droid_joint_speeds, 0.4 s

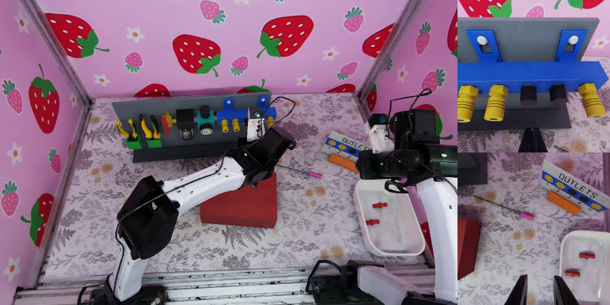R joints -6 65 78 -74 -3 -6, 254 -327 263, 50 0 -87, 0 -100 0, 27. L joints -55 118 96 -19 -48 -33, 414 -58 200, 89 3 -45, 3 -100 -1, 0. Camera -90 42 874, 55 -4 -84, -5 -100 1

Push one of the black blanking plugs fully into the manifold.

[0.00, 0.00, 0.00, 0.00, 0.00, 0.00, 0.71, 0.03, 0.06, 0.05, 0.05, 0.04, 0.04, 1.00]
